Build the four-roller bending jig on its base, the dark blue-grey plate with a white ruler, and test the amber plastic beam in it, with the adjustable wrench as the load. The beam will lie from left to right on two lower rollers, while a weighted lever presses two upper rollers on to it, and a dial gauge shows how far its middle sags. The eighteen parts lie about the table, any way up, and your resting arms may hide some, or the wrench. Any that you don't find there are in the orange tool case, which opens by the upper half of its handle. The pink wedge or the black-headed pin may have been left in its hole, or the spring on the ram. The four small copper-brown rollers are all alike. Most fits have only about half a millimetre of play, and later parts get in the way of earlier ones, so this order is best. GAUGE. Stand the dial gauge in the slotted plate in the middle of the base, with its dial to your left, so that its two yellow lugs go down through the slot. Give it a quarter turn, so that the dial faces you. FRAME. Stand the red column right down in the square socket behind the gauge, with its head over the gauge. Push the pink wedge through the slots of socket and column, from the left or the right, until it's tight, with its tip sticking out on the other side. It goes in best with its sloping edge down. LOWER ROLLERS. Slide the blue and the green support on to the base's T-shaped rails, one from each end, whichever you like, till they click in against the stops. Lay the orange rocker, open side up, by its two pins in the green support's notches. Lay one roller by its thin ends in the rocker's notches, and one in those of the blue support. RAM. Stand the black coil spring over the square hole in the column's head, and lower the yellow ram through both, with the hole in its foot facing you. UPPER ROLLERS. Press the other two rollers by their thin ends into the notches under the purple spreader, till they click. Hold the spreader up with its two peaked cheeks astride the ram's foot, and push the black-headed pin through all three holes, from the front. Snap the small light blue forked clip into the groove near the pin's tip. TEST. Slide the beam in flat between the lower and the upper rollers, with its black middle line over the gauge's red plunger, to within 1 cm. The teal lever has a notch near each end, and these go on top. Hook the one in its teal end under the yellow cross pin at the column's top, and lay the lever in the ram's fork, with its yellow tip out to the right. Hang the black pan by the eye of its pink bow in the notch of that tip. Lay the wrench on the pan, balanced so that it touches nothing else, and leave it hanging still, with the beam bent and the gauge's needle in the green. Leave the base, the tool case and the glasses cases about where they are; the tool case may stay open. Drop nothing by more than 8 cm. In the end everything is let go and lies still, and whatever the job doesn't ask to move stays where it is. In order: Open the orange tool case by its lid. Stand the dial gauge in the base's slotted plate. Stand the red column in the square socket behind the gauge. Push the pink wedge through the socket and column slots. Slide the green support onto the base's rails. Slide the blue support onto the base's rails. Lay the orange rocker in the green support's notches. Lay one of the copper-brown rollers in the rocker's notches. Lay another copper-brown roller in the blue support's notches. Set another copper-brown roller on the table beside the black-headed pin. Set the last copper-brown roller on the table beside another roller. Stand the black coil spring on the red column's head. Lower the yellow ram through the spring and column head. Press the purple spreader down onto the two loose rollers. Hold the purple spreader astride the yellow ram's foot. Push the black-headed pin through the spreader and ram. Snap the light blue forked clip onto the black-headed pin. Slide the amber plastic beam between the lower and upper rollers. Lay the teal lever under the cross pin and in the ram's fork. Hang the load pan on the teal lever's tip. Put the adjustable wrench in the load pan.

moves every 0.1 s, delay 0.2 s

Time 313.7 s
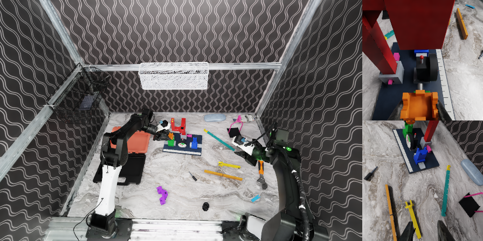C548 R561664348446566553549473583029 L480695389588547489487500401036

L497520500498499505490
L497520500499499505490
L498518500499499505490
L498515500499499505490
L498512499499499505490
L497508499499499506490
L498505499499499506490
L498502499500499506490
L498499499500499505490
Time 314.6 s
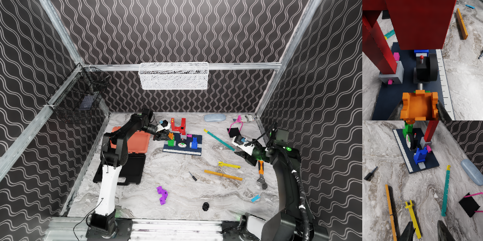C548 R561664348446566553549473583029 L480695389587548489487500401036

L498495499500499505490
L498492499501499505490
L499489499501499504490
L499487499501499503490
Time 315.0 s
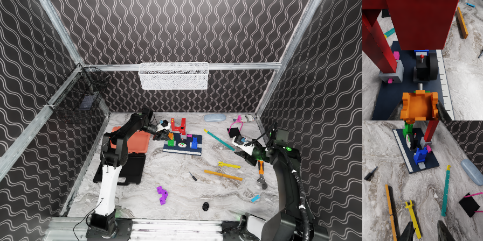C548 R561664348446566553549473583029 L479695389586550489488499401036

L499484499
L499484499
L500485499
L500486499
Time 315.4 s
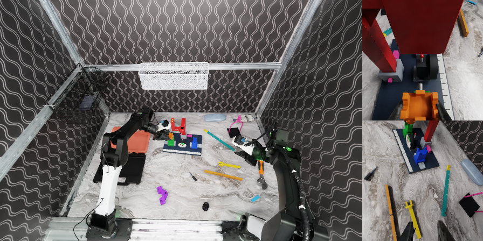C548 R561664348446566553549473583029 L480695389585551489488499401036

L501487499502500500490
L501488499
L501489499
L500490499
L500491499
L500492499
L501493499
L501493499
L500493499
L500493499
L500493499
L501493499
L500493499
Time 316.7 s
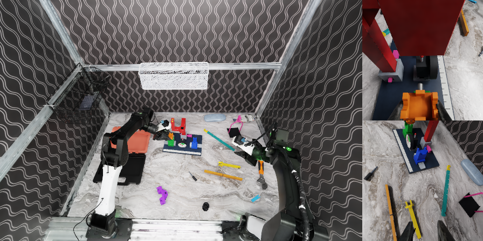C548 R561664348446566553549473583029 L480695389585552489487500401036

L500494499
L500494500
L501493500
L503488501500500496490
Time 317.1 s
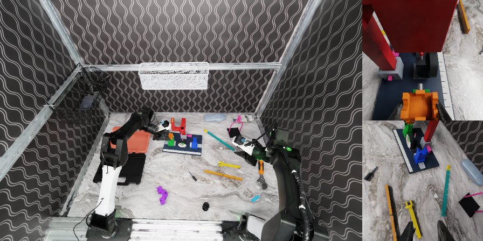C548 R561664348446566553549473583029 L479697388583555490488500401036

L503487501501500496490
L503487501501500496490
L503488501501500496490
L503488501501500496490
L503488501501500496490
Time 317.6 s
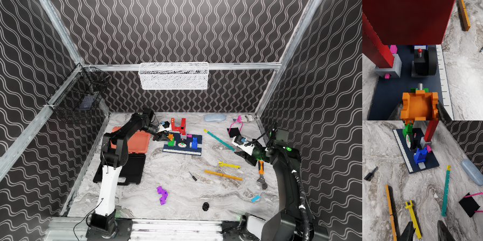C548 R561664348446566553549473583029 L479697388583555490488499401036

L502489501501500497490
L502493502
L501497502
hold
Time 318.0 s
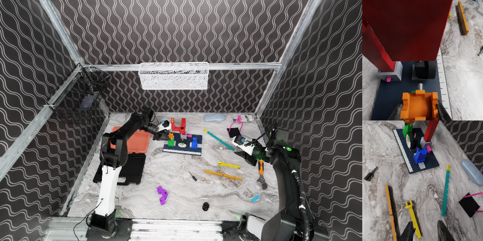C548 R561664348446566553549473583029 L480694388584553490488500401036

L500502501
L499503501
L499503501
L499503501
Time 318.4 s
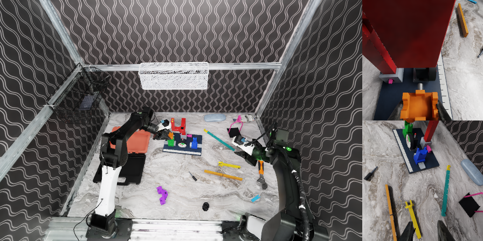C548 R561664348446566553549473583029 L480693388585552490488501401036

L500503500
L499503500
L499504500
L498505500
L496507501
L495508502498500500490
L494509502
L496510501
L498515499
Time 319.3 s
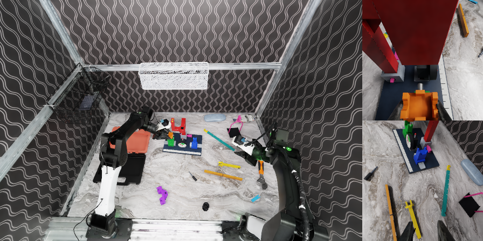C548 R561664348446566553549473583029 L479692389585552491489502401036

L500518497496500501490
L501519497496500501490
L500518497496501501490
L500518496496501501490
L500518496496501501490
L501518497496500501490
L501516497497500500490
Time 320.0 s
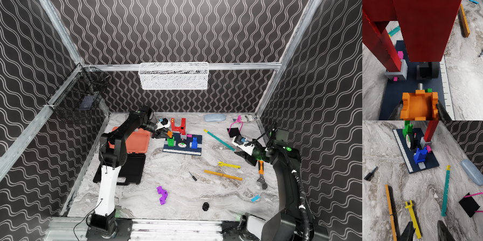C548 R561664348446566553549473583029 L478692390585552492489502401036

L500512497
L501507498
L501503500
L501503499
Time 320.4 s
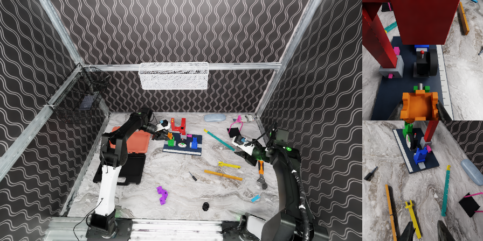C548 R561664348446566553549473583029 L478695389585552490489499401036

L500503499
L500503499
L499503499
L499503499
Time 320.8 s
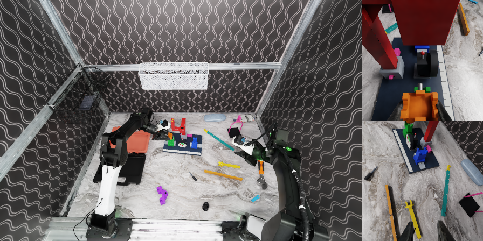C548 R561664348446566553549473583029 L478695389585551490489499401036

L499503499
L499503499
L499502499
L498502500
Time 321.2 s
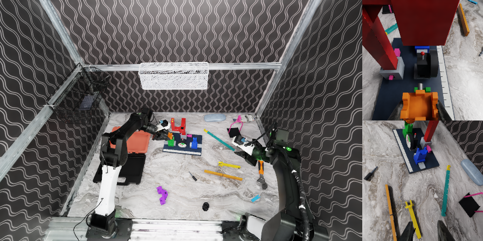C548 R561664348446566553549473583029 L478695389586551490489500401036

L498502500
L498502500
L499502500
L499502500
L499502500
L498502500
L499502500
L499503500
L500503500
L500503500499501502490
L500504500
L500504500
L501504500
L502504499
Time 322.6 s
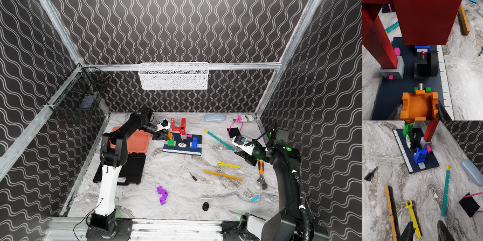C548 R561664348446566553549473583029 L478695389585552490489499401036

L502505499
L503505499
L502505499
L502505499
L501505499
L501505499
L501505499
L501505499
L501504499
L501504499
L501505499
L502505499
L502505499
L502505499
L503505498
L503506498
L503506498
L503506498
L503506498
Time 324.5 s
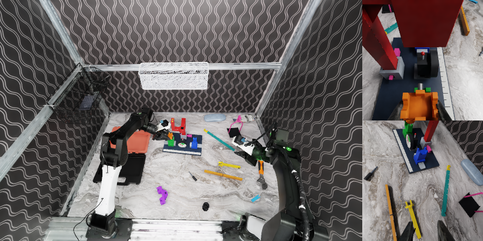C548 R561664348446566553549473583029 L479695389585551490489499401036

L504506497499501501490
L504506497
L504506497
L504506497
L504506497
L503506497
L504506497
L504506497
L504506497
L504506497
L504506498
L505506497
L505506497
L506506497
L506506497499502501490
L506506497
L505506498
L505506498
L505501498
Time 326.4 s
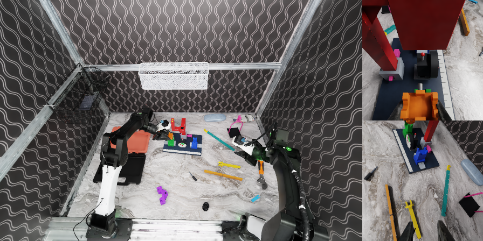C548 R561664348446566553549473583029 L479697389584554489488499401036

L504491500501501498490
L504491500501501497490
L503491500501501497490
L503492500502501497490
L503492500502501497490
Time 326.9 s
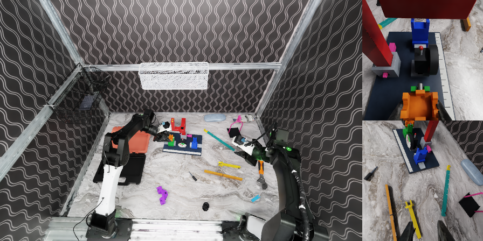C548 R561664348446566553549473583029 L479699388583554488488497401036

L503492500502501498490
L503492500
L503492500
L503492500
L503493500
L503493500
L503493500
L503493500
L503493501
L503493501
L503493501
L503493500
L502494501
L500494501501500497490
L499495502501500497490
L498497502501500496490
L497498502502500496490
L497501502502500496490
L497503501501499496490
L496506501500499496490
L496508501500499496490
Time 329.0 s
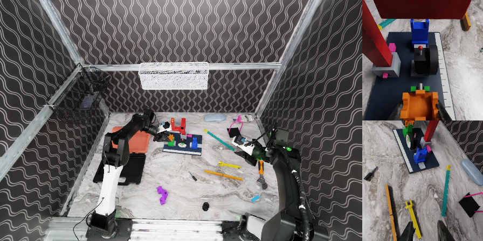C548 R561664348446566553549473583029 L479699388584554488487498401036

L496510501
L496512501
L500500500500500500490
hold
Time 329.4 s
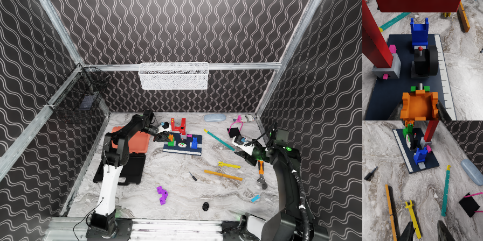C548 R561664348446566553549473583029 L479700388585551488487499401036

hold
hold
L500502500
L500502501
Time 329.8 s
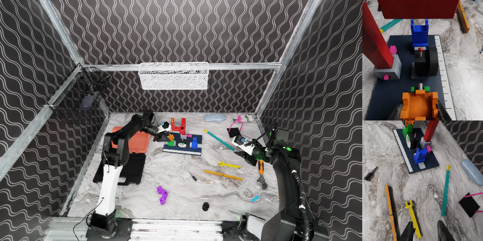C548 R561664348446566553549473583029 L479699389585551488487499401036

L500503500
L500504500
L499506500
L499508499499500500490
L499509499
L499509499
L499509499
L499509499
L500509499
L499509499
L499509499
L499509499
L499509499
L499509499
L499509499
L498508500498499500490
L497508500
L497508500
L496508500
L496508500
L496508500
L495508500
L495508500
L496508500
L496508500
L496507500498498501490
L496507499498498501490
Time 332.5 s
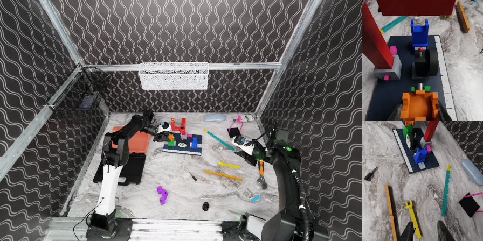C548 R561664348446566553549473583029 L479699389586550488486500401036

L496505499498498502490
L497501501
L497500501498499502490
L497500501
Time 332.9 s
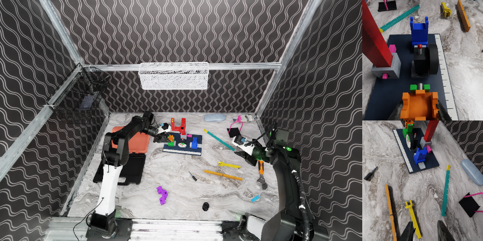C548 R561664348446566553549473583029 L479701389586549488487500401036

L497500501
L497500502
L497500502
L498501502
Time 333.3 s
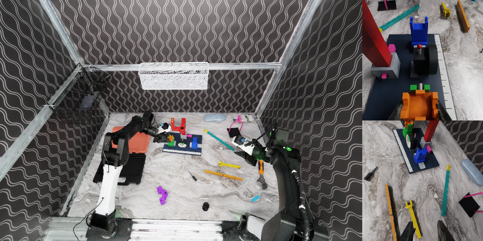C548 R561664348446566553549473583029 L479701388586550488487498401036

L499502501
L499503501
L499502501
hold
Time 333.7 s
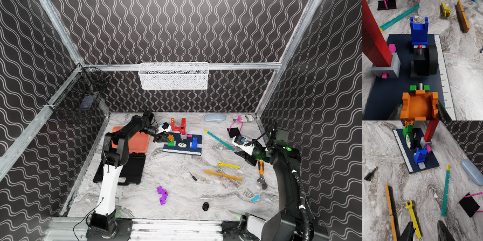C548 R561664348446566553549473583029 L479701388586550488487498401036

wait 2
L500500500501500500531
L500500500501500500531
L500500500501500500528
hold
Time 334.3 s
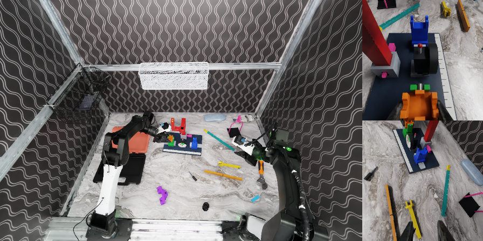C548 R561664348446566553549473583029 L479701388585551488487498401065

hold
hold
hold
L498497498
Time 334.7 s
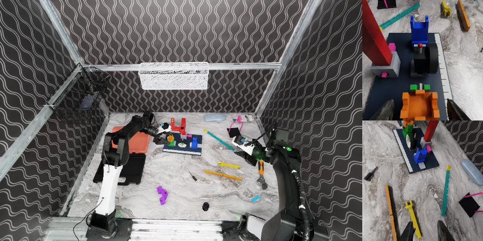C548 R561664348446566553549473583029 L479701389585551488487498401066

L497493497
L493487498500500500500
L490481499
L483475502501498501500
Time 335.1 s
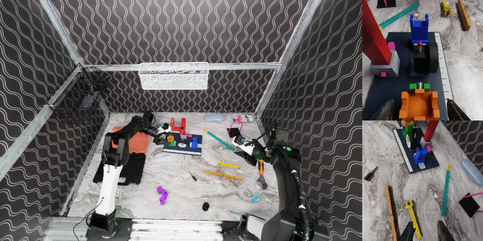C548 R561664348446566553549473583029 L479702388585551488487497401066

L477470507502496502500
L471472507502489504500
L467473505502484506500
L471475501501483506500
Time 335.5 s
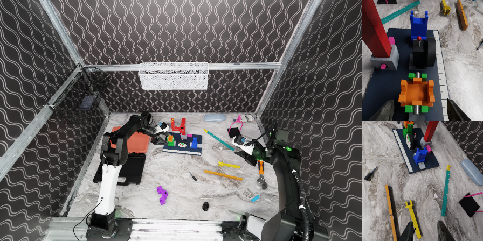C548 R561664348446566553549473583029 L473701389584553489491494401066

L476479504502484505500
L480487505501485504500
L481492503500486505500
L474493500498482506495
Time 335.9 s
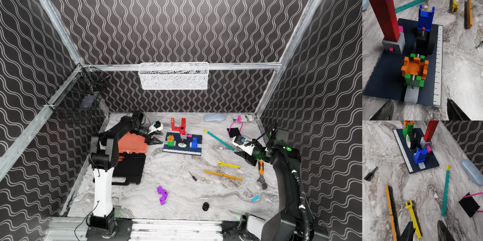C548 R561664348446566553549473583029 L464698386581558501509489401066

L467491498498478507495
L462490495497475508495
L460489497497474509500
L461491499497474510500
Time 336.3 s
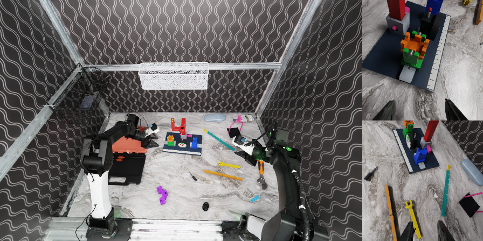C548 R561664348446566553549473583029 L456700381576564509526483405061

L461493498497474510500
L460495496496473510500
L459495495496473510500
L459495496497473510494
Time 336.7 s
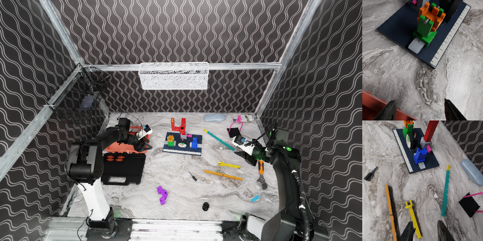C548 R561664348446566553549473583029 L444701377564574523553480417060

L459495496497473511494
L458496495497473511495
L458496495496473511500
L457496494496473511500
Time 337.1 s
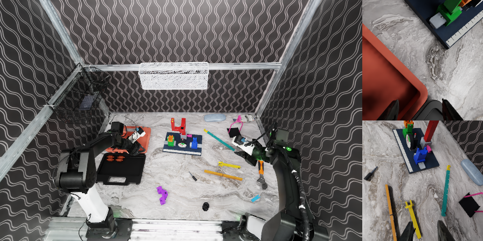C548 R561664348446566553549473583029 L433702372549582531573481434053

L457497493496473511500
L457497490496473511500
L457497489495472511500
L457497489495473511500
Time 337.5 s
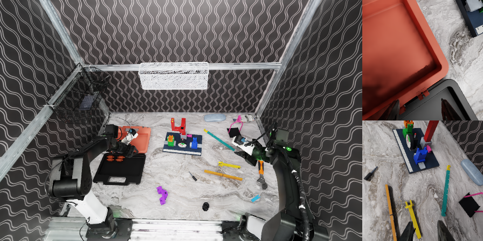C548 R561664348446566553549473583029 L421703369532588535589486456053

L459497490495474511500
L468497492497480508500
L472496492497483508500
L475495493498485507500
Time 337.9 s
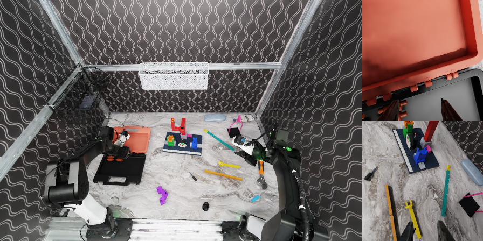C548 R561664348446566553549473583029 L412704366517592535596491475053

L476494493499486507500
L481493495500488505500
L483493495500490505500
L485493497500491504500
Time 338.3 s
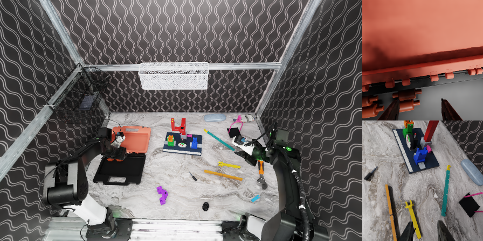C548 R561664348446566553549473583029 L407705364508594533599496487053

L484493497500491504500
L484493497500491504500
L486493498501493504500
L488492499501494504500
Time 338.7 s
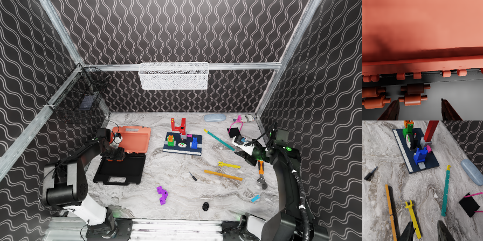C548 R561664348446566553549473583029 L404706363504595531600498494053

L488492499502494503500
L490492500502495503500
L491492500502496503500
L493492501502497503500
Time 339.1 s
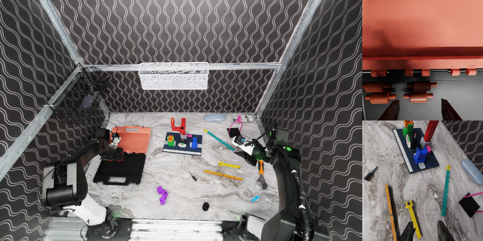C548 R561664348446566553549473583029 L402706362501595530600499498053

L494492501502498502500
L495492501502498502500
L495492501502498502500
L495492501502498502500
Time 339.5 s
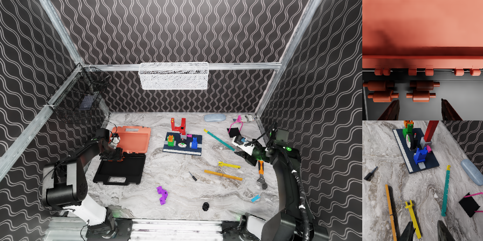C548 R561664348446566553549473583029 L402706362501595530600500498053

L496494501
L498497501
hold
hold
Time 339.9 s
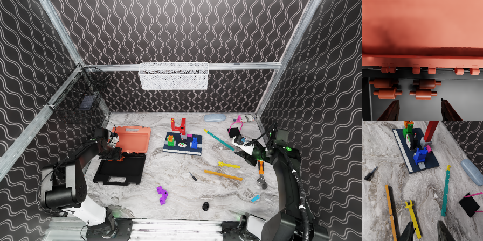C548 R561664348446566553549473583029 L401704362499595532600501500053

hold
L501500500501501500500
L502501499501502500500
L503503496501503500500
L503505493501504500500
L503506494501504500500
L502506496502504500500
